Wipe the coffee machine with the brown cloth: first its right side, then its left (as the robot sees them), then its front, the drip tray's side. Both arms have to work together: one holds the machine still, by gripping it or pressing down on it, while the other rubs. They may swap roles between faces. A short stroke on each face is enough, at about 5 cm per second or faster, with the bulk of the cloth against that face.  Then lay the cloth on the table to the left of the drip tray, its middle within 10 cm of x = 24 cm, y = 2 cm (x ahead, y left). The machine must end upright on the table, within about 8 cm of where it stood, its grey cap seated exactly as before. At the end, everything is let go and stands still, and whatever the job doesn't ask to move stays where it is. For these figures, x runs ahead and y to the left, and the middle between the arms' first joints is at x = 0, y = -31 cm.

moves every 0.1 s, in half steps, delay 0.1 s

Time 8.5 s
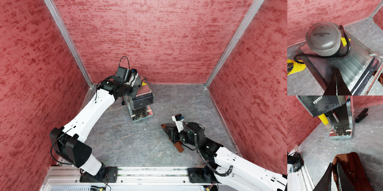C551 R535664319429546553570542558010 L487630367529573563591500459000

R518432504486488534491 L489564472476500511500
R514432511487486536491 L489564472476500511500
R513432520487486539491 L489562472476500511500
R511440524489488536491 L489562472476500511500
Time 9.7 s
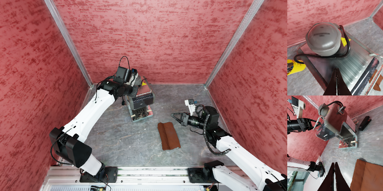C551 R543648333417528548551572546000 L487630367529573563591500459000

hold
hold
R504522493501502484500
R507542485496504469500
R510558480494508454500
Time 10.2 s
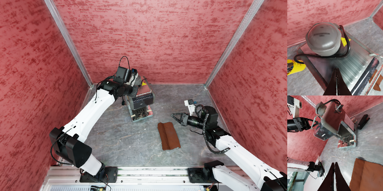C551 R544650333419533548555571544000 L487630367529573563591500459000

R512566477493508446500
R518574476491510443500
R522582476490512440500
R525582475490512440500
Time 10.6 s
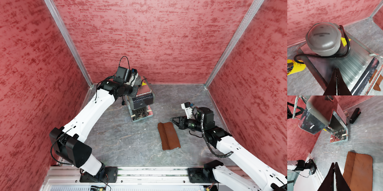C551 R544659329430553548571558539000 L487630367529573563591500459000

R526578476491512438500
R530574481493512439500
R529574483491512438500
R532576482491514438500
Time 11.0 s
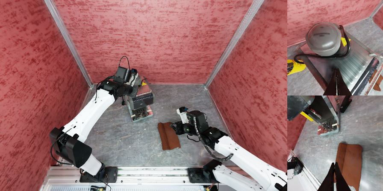C551 R545669324449572546586538535000 L487630367529573563591500459000

R532574482491514438500
R534570483493514439500
R536568484493516439500
R533576488496514453500
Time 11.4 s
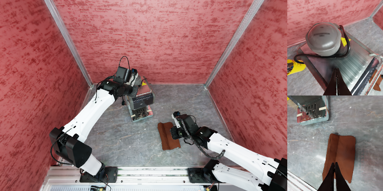C551 R546680321473586543594514532000 L487630367529573563591500459000

R532584490501514465500
R529566495502512478500
R523572493503508488500
R514572500504506493500
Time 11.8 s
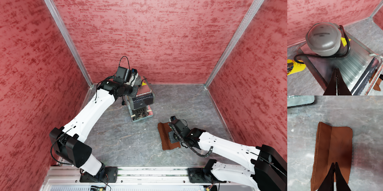C551 R549691319487590542596502527000 L487630367529573563591500459000

R510574499505502496500
R508568498
R517544506507500500500
R537542502
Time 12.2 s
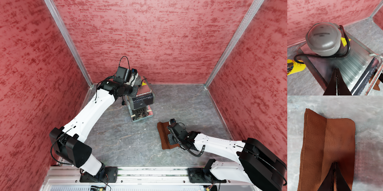C551 R549698321486588545596502526000 L487630367529573563591500459000

R559542492495500492500
R569542484491498488500
R571542473486496484500
R560542464484496483500
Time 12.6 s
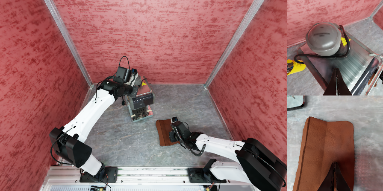C551 R553698325483585550597505525000 L487630367529573563591500459000

R555544461483496482500
R551544459483496482500
R556544459483496482500
R556542459483496482500
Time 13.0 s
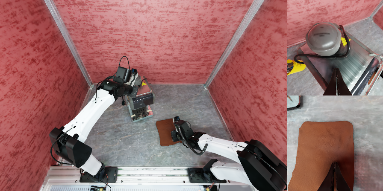C551 R556698326483585550597505525000 L487630367529573563591500459000

R554544458482496484500
R552544457482496484500
R546544456482496484500
R540544454482498484500
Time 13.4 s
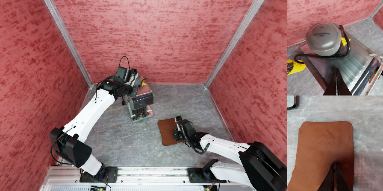C551 R559698327483584551597504526000 L487630367529573563591500459000

R536544454482498484500
R534542453482498484500
R534542453481498486500
R534542453481498486500
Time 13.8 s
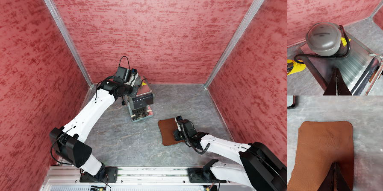C551 R559698327483585551596504526000 L487630367529573563591500459000

R534542453481500486500
R534542453481500486500
R534542453481500486500
R534542453481500486500
R534542453481500486500
R534542453481500486500
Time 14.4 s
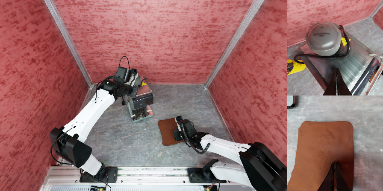C551 R560698327483584551596504526000 L487630367529573563591500459000

R532540456482500487500
R528540459482500487500
R528540459481500486500
R528540459481500486500
